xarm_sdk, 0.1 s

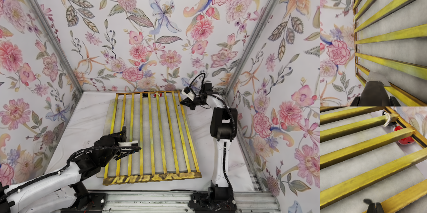R 557 -200 98, 31 81 -50, 93 -36 0, 0. L 268 136 162, 87 -29 -41, -43 -2 -90, 33. Camera -126 -41 842, 66 -1 -75, 0 -100 1
right.set_servo_cartesian([557.3, -199.5, 98.0, 179.9, -60.0, 69.1])
right.set_gripper_position(0)
left.set_servo_cartesian([268.3, 136.3, 161.6, -114.5, -8.2, -104.6])
left.set_gripper_position(308)

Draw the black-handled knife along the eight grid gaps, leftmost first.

right.set_servo_cartesian([555.2, -201.2, 80.6, 181.7, -56.9, 66.7])
left.set_servo_cartesian([230.7, 148.6, 137.3, -120.3, -5.8, -101.3])
left.set_gripper_position(0)
